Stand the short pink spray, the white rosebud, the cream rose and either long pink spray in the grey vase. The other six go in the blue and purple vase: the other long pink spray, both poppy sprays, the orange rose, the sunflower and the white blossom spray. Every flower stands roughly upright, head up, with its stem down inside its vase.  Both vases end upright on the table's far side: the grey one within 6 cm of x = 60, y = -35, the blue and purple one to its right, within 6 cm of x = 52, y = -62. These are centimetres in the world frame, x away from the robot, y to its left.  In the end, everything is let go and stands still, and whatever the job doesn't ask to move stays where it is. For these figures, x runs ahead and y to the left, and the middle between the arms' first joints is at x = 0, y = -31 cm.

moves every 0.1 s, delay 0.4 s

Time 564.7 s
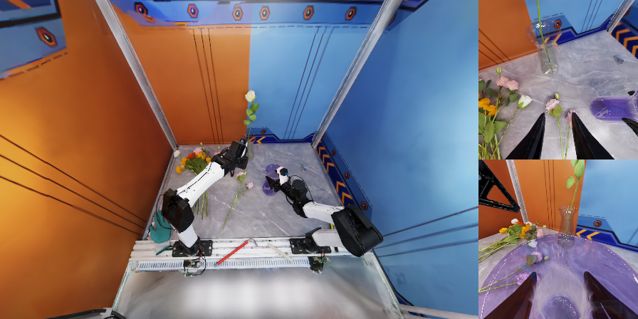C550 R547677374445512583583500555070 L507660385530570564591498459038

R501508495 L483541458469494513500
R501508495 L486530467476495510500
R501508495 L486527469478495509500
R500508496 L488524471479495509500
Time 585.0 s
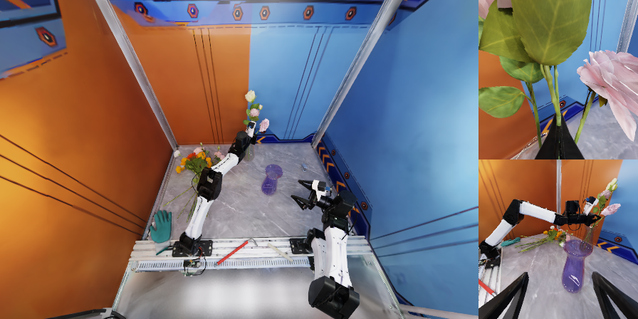C550 R567655338417504555555499583093 L528650444549497587587512452002

hold
hold
hold
L493496487
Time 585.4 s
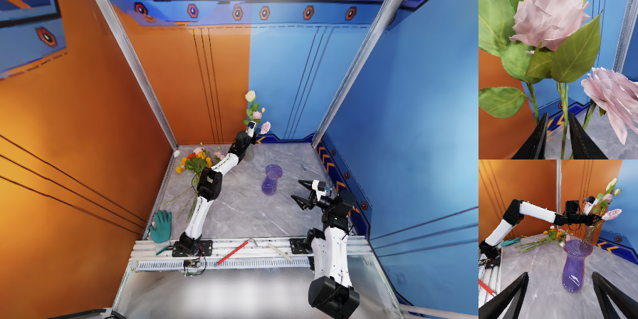C550 R567655338417504555555499583093 L528650444549497587587512452031

L486490475
L479481464
L482466469504500498500
L479461469505500497500
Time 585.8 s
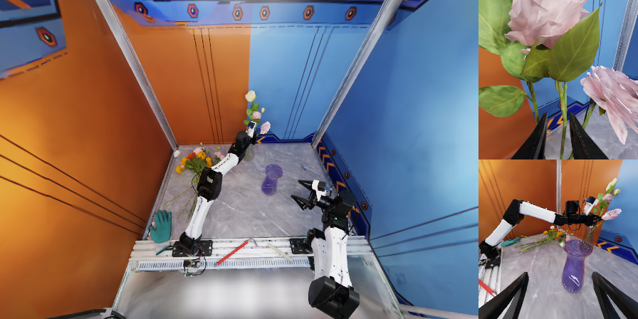C550 R567655338417504555555499583093 L528651444549498587587512452032

L474462468504500498500
L468468463501500500500
L474465472
L471470475500501500500
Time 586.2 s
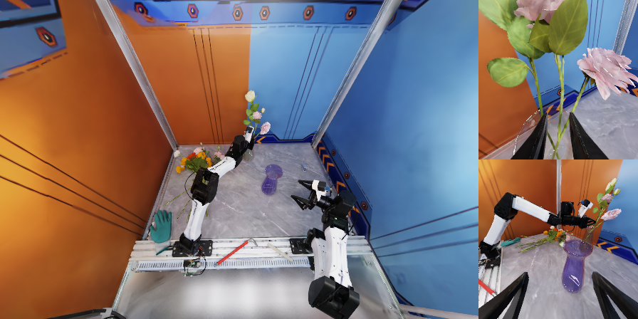C550 R567655338417504555555499583093 L523654435549505587586512451032

L468482475496501503500
L462497472490501506500
L470496478492501505500
L471496477492502505500
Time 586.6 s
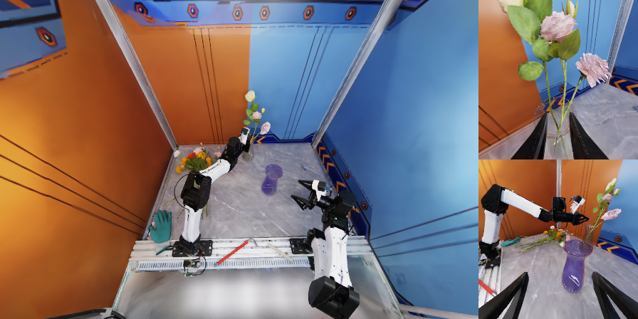C550 R567655338417504555555499583093 L516650426548507587586512451032

L470500474490503506500
L464507470487503508500
L472501476491502506500
L473502475490502507500
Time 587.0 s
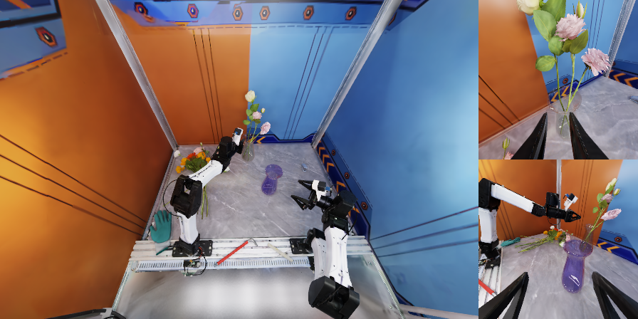C550 R567655338417504555555499583093 L506649420548516587586512451032

L473507473487503508500
L471511472486503509500
L466512471484502510500
L466513469483502511500
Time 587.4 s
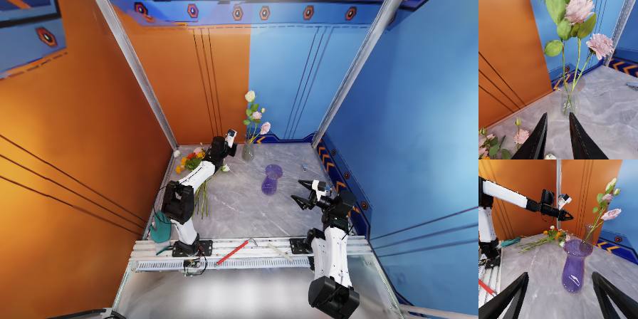C550 R567655338417504555555499583093 L496651415547528584585512449032

L474510472485503509500
L473507472485503509500
L471503472484504510500
L478496477489503508500
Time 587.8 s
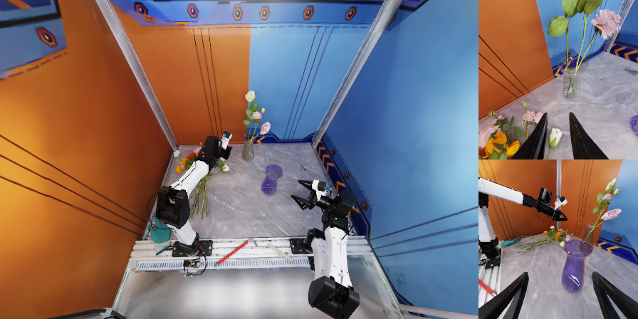C550 R567655338417504555555499583093 L486656408544545578583512446032

L476498475487503509500
L475505472484503510500
L470510470480503512500
L467515471478503513500
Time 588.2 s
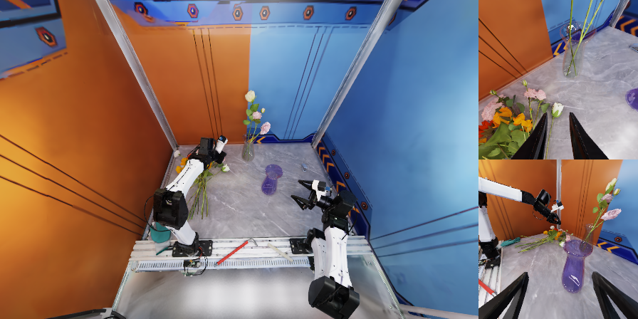C550 R567655338417504555555499583093 L477663402539563567582510443032

L468524471475503514496
L468530468473503515500
L467529467473503516500
L465525466474502516500
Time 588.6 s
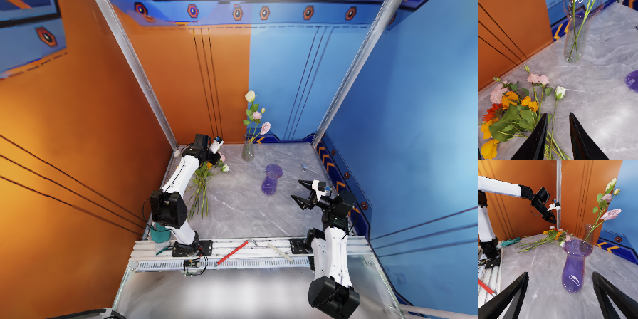C550 R567655338417504555555499583093 L469664396534575557580510441032

L466521468476502515500
L469518470478502514500
L474514473481502512500
L482508479486501508500
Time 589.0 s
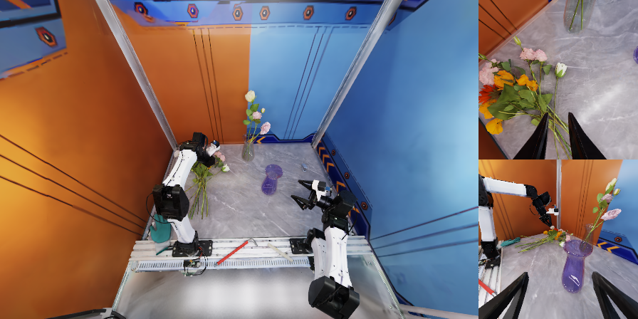C550 R567655338417504555555499583093 L460672390524590536577505437029

L485505481488501507500
L486503484490500506500
L486503486490500506500
L487504487491500505500
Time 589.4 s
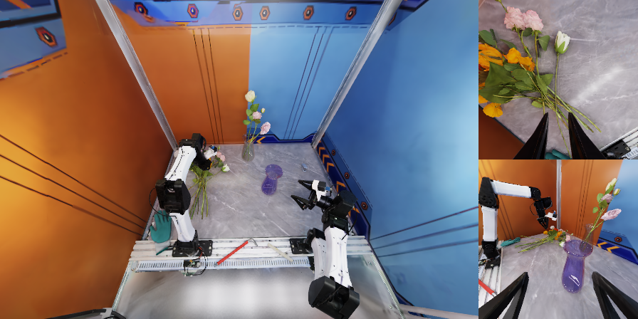C550 R567655338417504555555499583093 L452678384513598518576502435029

L488503487491500505500
L489502487492500505500
L489502488492500505500
L490501489493500504500
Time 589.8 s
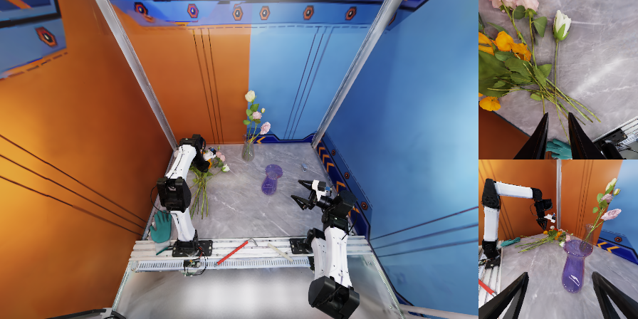C550 R567655338417504555555499583093 L448679381508599510575500434029

L492500490494500503500
L493498491495499502500
L495497492496499502500
L496497493497499501500
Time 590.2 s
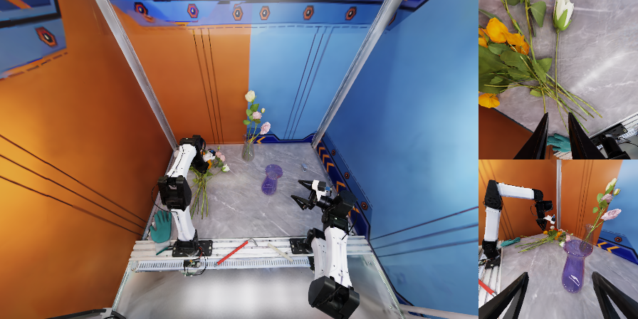C550 R567655338417504555555499583093 L446681380505600505575500433029

L496498493497499501500
L497498493497499501500
L497498494
L498498496
